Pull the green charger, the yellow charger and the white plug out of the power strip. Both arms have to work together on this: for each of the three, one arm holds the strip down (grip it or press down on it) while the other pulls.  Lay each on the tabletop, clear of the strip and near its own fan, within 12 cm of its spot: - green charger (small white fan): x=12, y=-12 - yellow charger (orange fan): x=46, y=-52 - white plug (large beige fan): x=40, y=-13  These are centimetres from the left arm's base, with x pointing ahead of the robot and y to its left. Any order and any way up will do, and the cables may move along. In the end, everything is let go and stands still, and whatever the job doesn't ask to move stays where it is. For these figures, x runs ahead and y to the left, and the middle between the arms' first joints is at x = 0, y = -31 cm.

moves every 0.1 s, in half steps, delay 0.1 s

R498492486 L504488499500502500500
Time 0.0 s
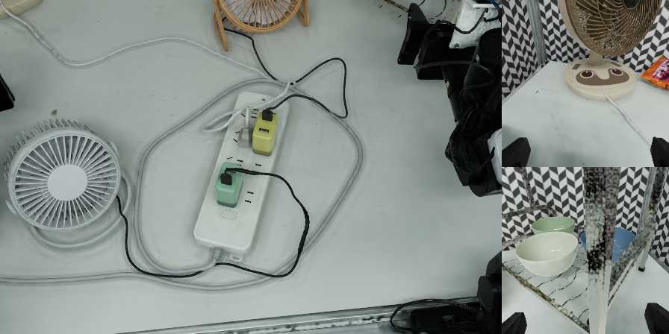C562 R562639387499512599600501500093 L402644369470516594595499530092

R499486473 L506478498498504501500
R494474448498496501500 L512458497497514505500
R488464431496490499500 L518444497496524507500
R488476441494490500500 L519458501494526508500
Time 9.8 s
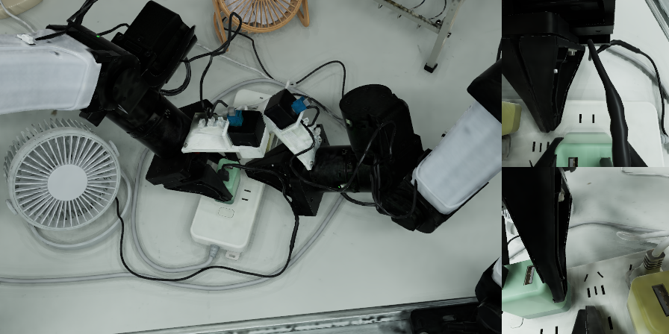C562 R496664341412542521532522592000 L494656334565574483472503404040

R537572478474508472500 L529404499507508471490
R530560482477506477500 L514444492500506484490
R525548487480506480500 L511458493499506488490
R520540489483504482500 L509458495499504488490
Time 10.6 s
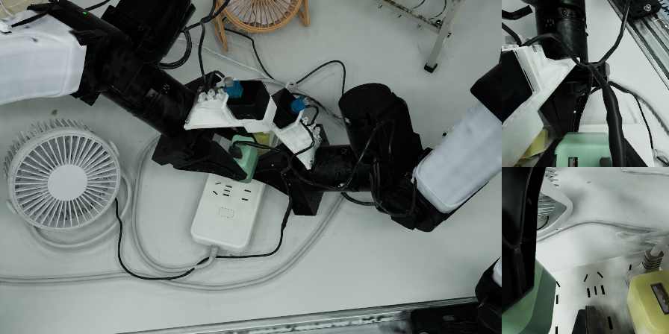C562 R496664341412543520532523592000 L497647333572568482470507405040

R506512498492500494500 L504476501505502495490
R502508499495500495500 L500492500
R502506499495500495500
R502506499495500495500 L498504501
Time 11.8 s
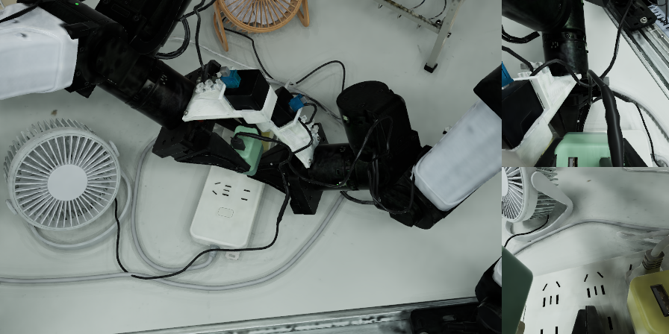C562 R496664341412543519532524592000 L497643334573566483469509405040

R503506497 L498504501
R503506497 L498504501
R503506497 L500504500
R503506497 L500504500
R498496501500500500500 L487504491
R495486503503498503500 L476504481
R495462503 L463506471498492509490
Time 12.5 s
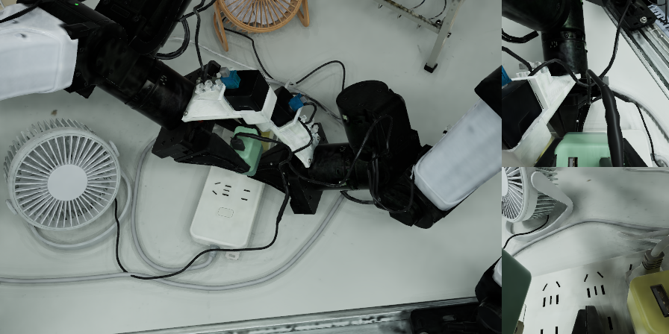C562 R496664341412544519532524592000 L496643332573566482469509405040

R495438503505498505500 L453506465496486518490
R497428503504496491500 L448508462493476529490
R490418511507494481500 L444514461489470538490
R486418516509490471500 L443522457487466545490
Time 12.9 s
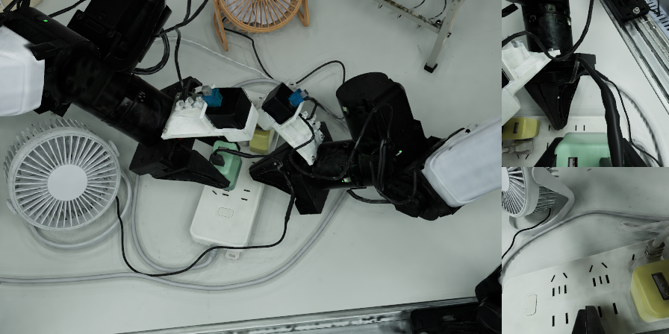C562 R497660340416552517534527590000 L490642327568572488475508403040

R492434508506488461500 L439530456484462548490
R499456496502486454500 L435534457484460550490
R502460493502486452500 L431536458484458550490
R503454497504486451500 L431536460485458552490
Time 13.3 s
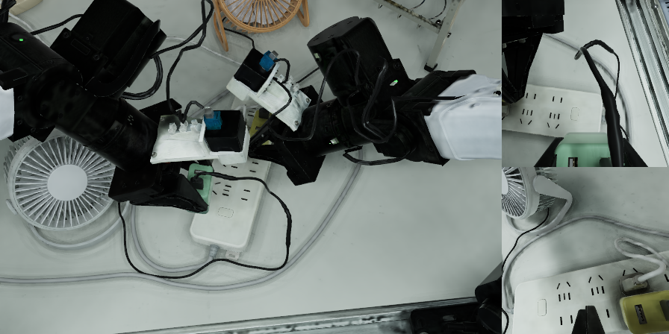C562 R496652341430571511536521591000 L483644320554584494489500401040

R501450502504484453500 L429536459485456552490
R500454506504484453514 L429536459487456551490
R502458508502486454506 L427534458487456553490
R504460515502486454516 L425532458489456553490
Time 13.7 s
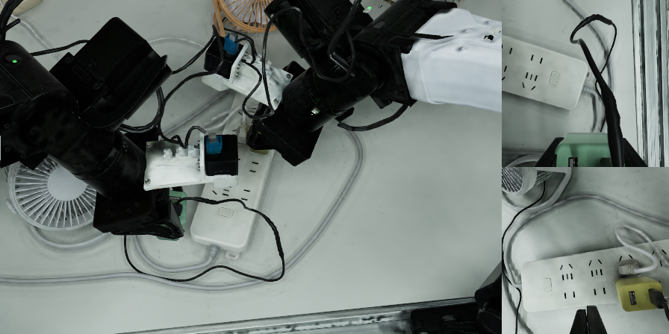C562 R497647341452588504535515592008 L476647313536593497506494400040

R504458522502486454511 L425532460489456553490
R506466531503486456526 L423534461489456553490
R509476533503484456517 L423536461489456553490
R511486534503484456526 L425542460490456555490
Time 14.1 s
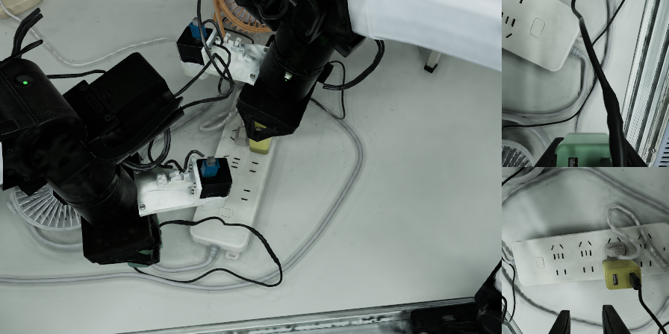C562 R499643345477597499534509594034 L468650307516599497524493403040

R510490537503484456518 L428548461490456555490
R505494536502484460516 L430558463490458555490
R503494534503484466507 L435562468493462550490
R498494525504486476500 L446550475494470541490
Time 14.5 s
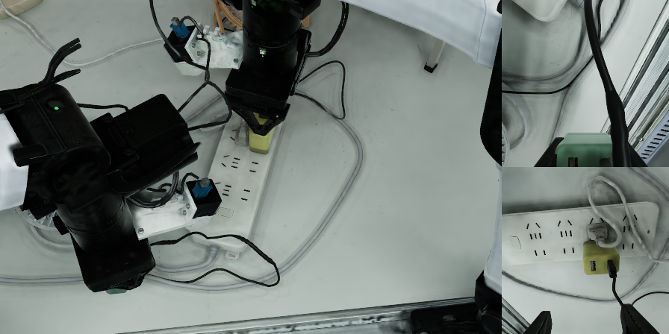C562 R502644349503600494531505595058 L462656302497600493541495409040

R493496520505490488500 L456542483498480530490
R486498518508492498500 L463536487499486519490
R480498520508492506500 L466536488500492515490
R473500522509494510500 L471534491501494512490
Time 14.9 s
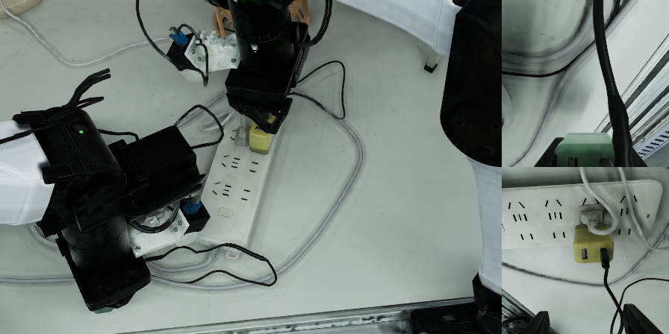C562 R505645349514599492529504596058 L458662299489599491548497412040

R469500525509494510500 L478528494503496510490
R469502525509494512500 L482522496503496510490
R469500525509494512500 L483520498503496510490
R469498523510494514500 L485522500503496510490
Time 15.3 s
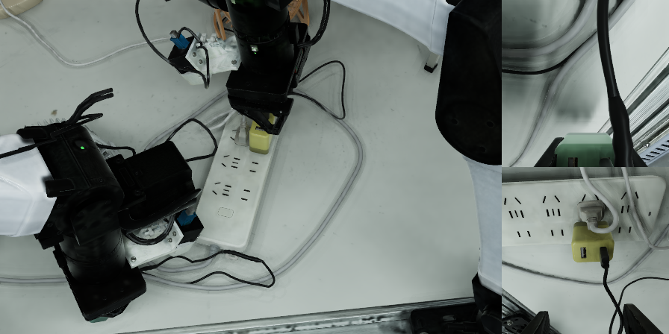C562 R505645350516598491528504596058 L457665298489599491548497412040

R468496521510496514500 L483526498501498510490
R468496521510496514500 L483522498501498510519
R468496521510496514500 L483518498501498510519
R469498523510496514500 L483514498499498511517
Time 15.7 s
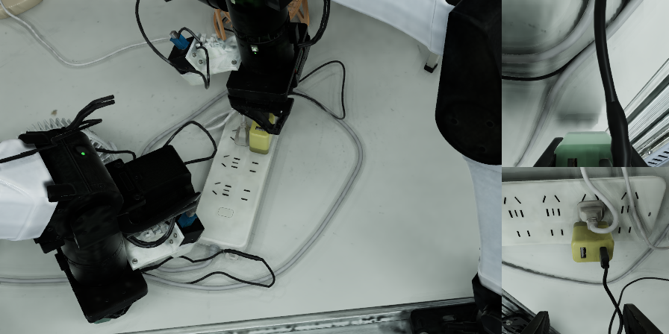C562 R504645350515599492527504596058 L457666298490599492548497413057

R472498520509498512500 L481512497499498513500
R479500514506498509500 L481512497499498513500
R488502507503500505500 L481512497499498513500
R494502502 L482510496499498511500
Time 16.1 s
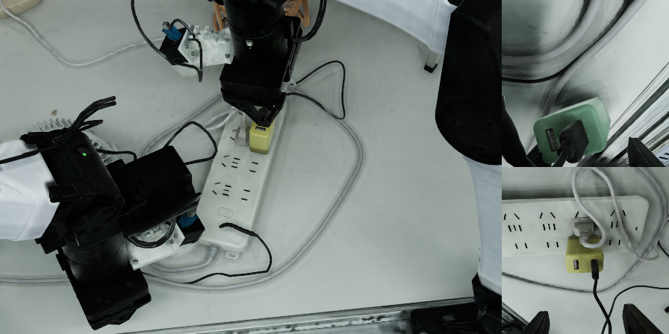C562 R501645353510599496526501597058 L457667298489599492549498413058

R498502499 L487506497500498508500
L491502498
R501500496 L493500498
R501500496 L493500498
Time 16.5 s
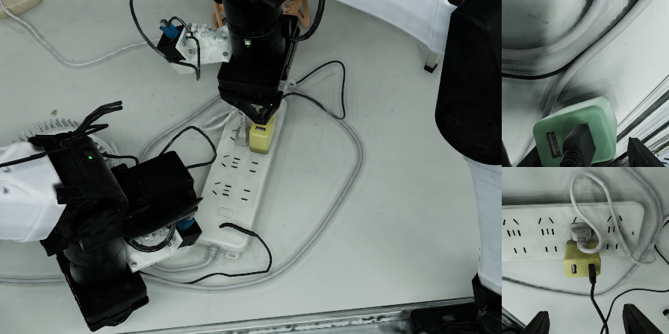C562 R501645353509600497526501597058 L455668298486599492549500413058

R503500497 L495500497
R503500497
hold
hold
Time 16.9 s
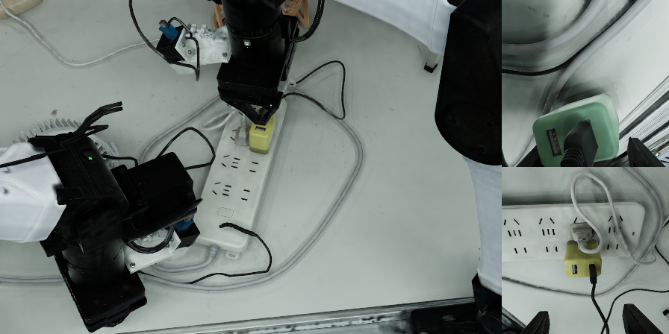C562 R501645353509600497526501597058 L455668298485599492549500413058

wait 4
L500486500
L502472499
L502434501
L510398506
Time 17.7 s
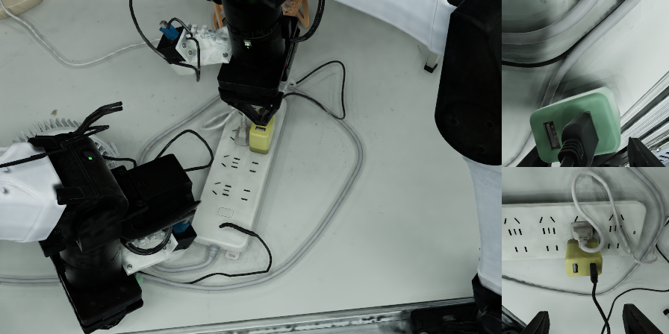C562 R501645353510599496526501597058 L453666297482598490549500413058

L518380512511506493500
L513380511515514496500
L518412520523522500500
L528438534530528502500
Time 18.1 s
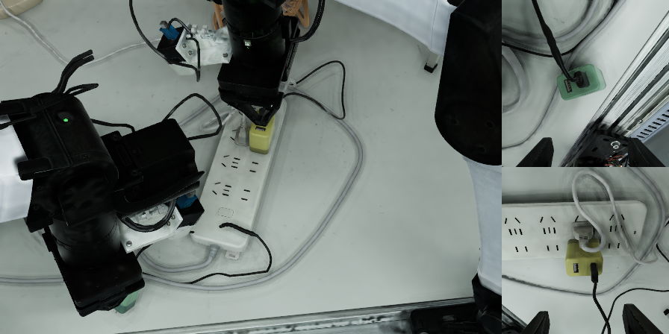C562 R501645352510599496526501597058 L458650299486599497544504410058

L540468549535532501500
L553484560539534500500
L564494570543536497493
L576494575545538492493
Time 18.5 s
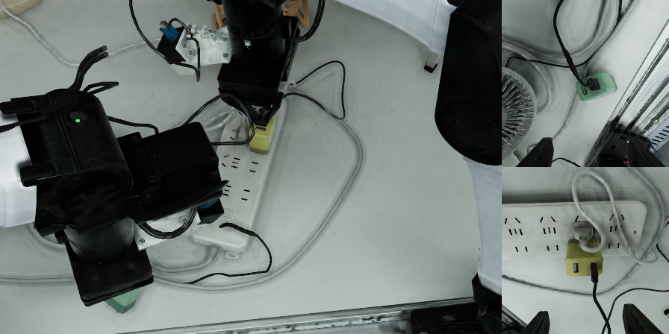C562 R501645352510599496526501597058 L462648304483597514529519406055

L583492579546540488483
L588490580548540487487
L590490581548540487480
L590490580549540489486
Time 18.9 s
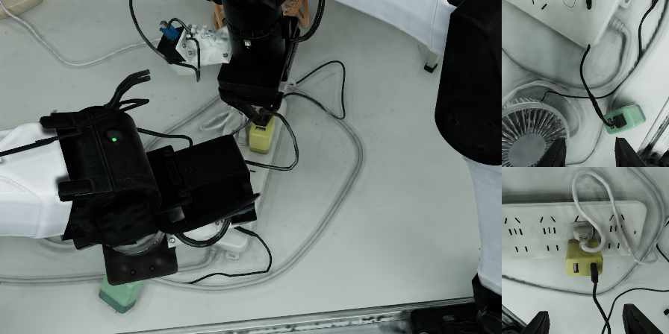C562 R501645352510599496526501597058 L470649313488593535512536407033

L588492580547540490480
L585494577547542491487
L582494573545540492480
L578492568543536491486
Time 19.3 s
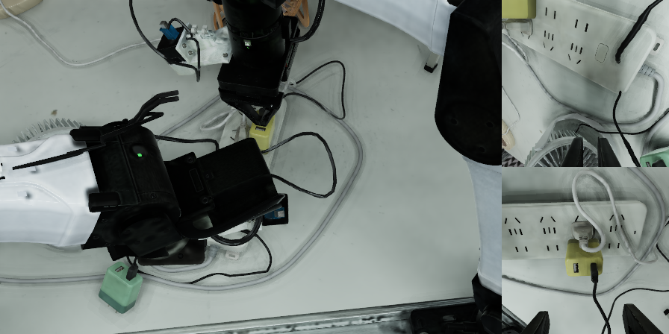C562 R501645352510599496526501597058 L479651322497585552495552415002

L572486559539530490500
L565484551534526489500
L557482545530522490500
L550482540526518489500
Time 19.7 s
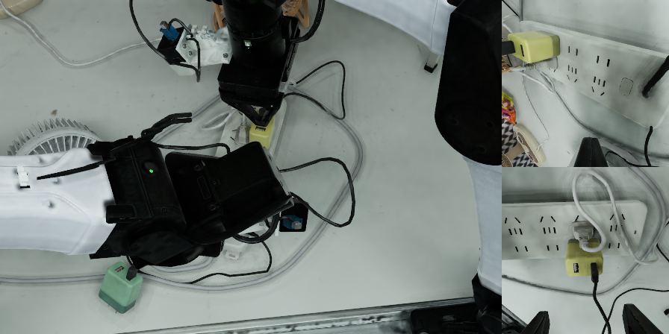C562 R501645352510599496526501597058 L486652327506578563483563424000

L545482536522514490500
L540482535520512490500
L535482530516508490500
L531486529516508490500
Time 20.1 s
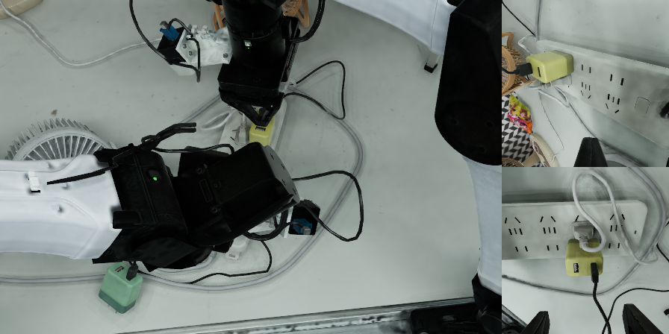C562 R501645352510599496526501597058 L490652330511574567478567429000

L530486527516508491500
L528486528516506491500
L526484526514504490500
L521482523512502491500
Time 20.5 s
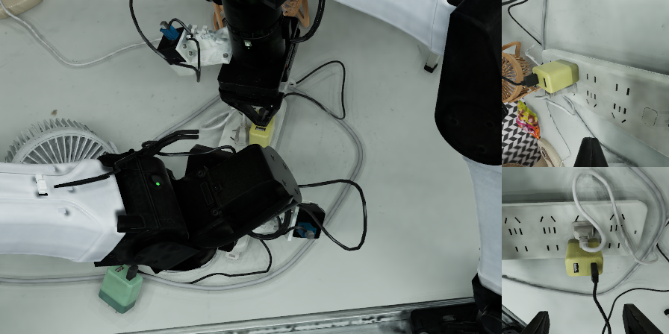C562 R501645352510599496526501597058 L492653331514571569475570433000

L518482520510500491500
L515484519508498492500
L513484519508498490500
L513484519508498490500
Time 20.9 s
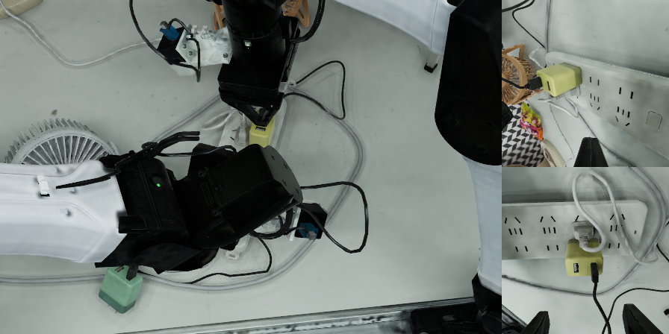C562 R501645352510599496526501597058 L492653331515570569475571434000

L513484517506498492500
L509488512505498495500
L506494507
L505494503
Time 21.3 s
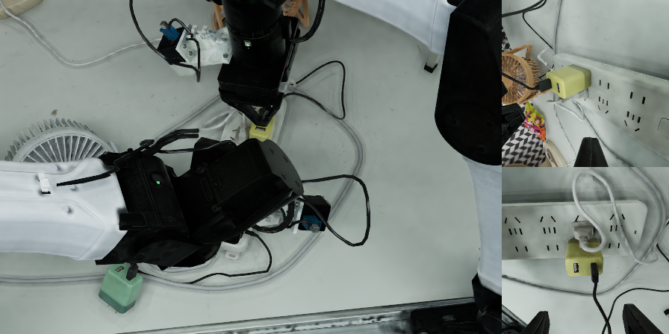C562 R501645352510599496526501597058 L493651333517568571478573436000

L503496503
L502496501
hold
L502496499
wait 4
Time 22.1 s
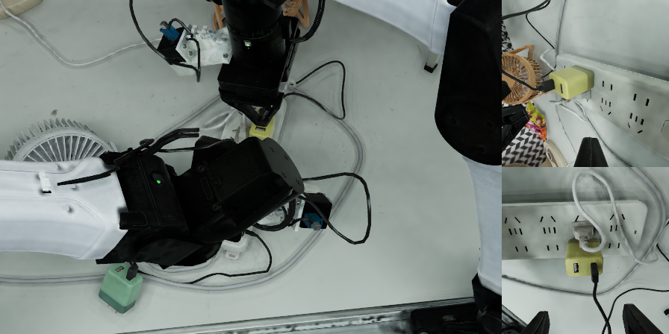C562 R501645352510599496526501597058 L494651334517568572478574436000

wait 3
L499512504
L501522512
L503546526
L504568538
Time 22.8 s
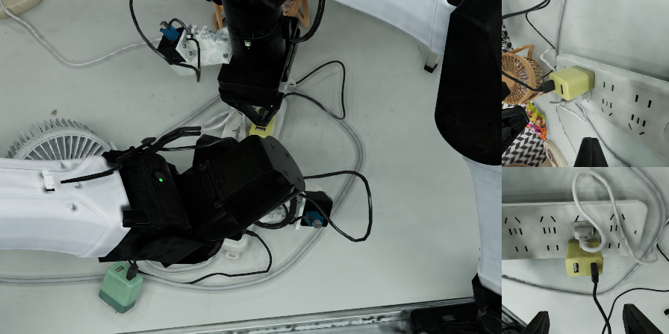C562 R501645352510599496526501597058 L494653336516568572478574436000

L506560529
R498510501 L506562523
R496518501 L513554519500506494500
R492542502 L512548513500506494500
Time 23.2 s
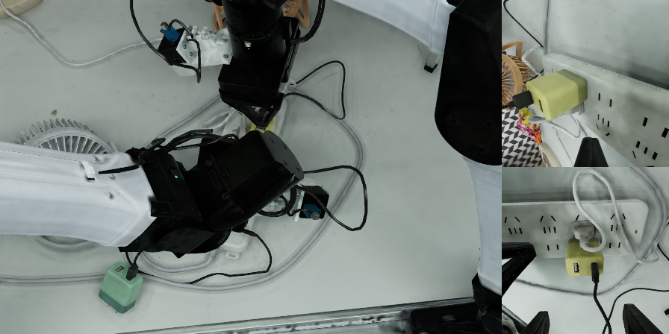C562 R502646352511599495526502597058 L494661341514568572479574436000

R488560507 L505544505499506496500
R484576509 L503532497499506496500
R478584512505500505500 L505526497499504496500
R477574514505500505500 L494538487492506502500
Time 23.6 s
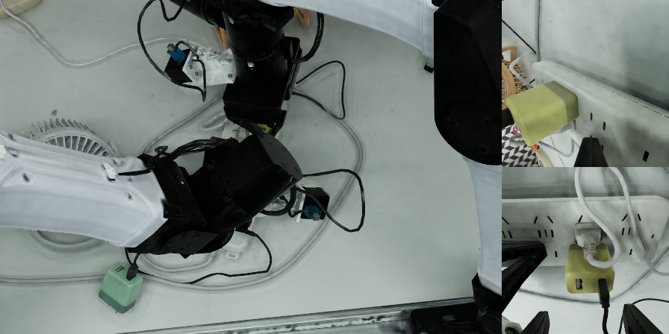C562 R503655351512599494526503597058 L495665342516567573479574436000

R479560514505500505500 L484550477486508508500
R479534514505500505500 L484544477488506507500
R482518511505500505500 L485536481489506505500
R486510508 L483534482489504507500
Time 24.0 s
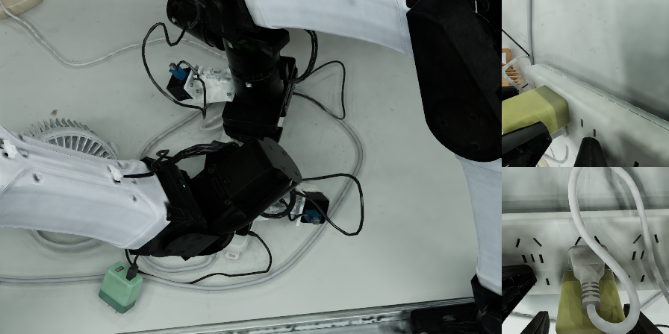C562 R501662352511599495526502597058 L495667342516568572478573435000

R489510505 L483534482489504507500
R490510503 L483534482489504507500
R492510502 L474554472484506510500
R494510502 L465574462477508516500
